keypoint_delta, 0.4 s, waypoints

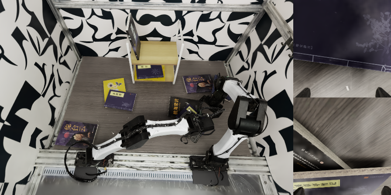R 367 842 393, -20 96 -18, 70 1 -72, 89. L 246 859 277, 17 96 24, 79 1 -61, 78. Camera 904, 1 86 50, 100 -2 0

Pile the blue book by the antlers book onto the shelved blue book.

R503509500497500500502498492 L498516493486504498494499494
